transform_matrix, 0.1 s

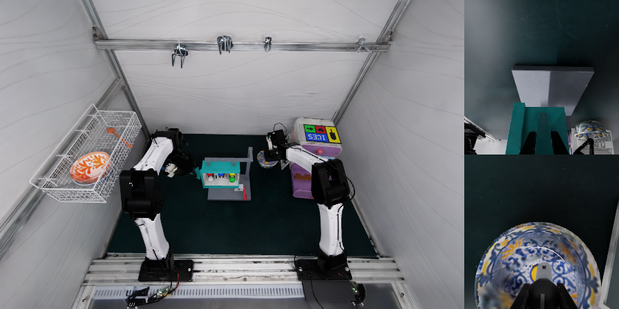R 532 -157 73, 55 9 -83, 17 -99 0, 25. L 363 225 144, -2 -42 -91, 100 -1 -2, 10. Camera -125 64 865, 64 -2 -76, -1 -100 1
right matrix: 0.817 0.168 0.551 0.532 0.141 -0.986 0.092 -0.157 0.559 0.003 -0.829 0.073; gripper: 0.025
left matrix: -0.003 1.000 -0.022 0.363 0.908 -0.007 -0.420 0.225 -0.420 -0.021 -0.907 0.144; gripper: 0.010

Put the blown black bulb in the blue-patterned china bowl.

right matrix: 0.819 0.167 0.549 0.527 0.141 -0.986 0.090 -0.152 0.556 0.004 -0.831 0.055; gripper: 0.014
left matrix: -0.003 1.000 -0.025 0.362 0.908 -0.008 -0.420 0.225 -0.420 -0.024 -0.907 0.144; gripper: 0.000
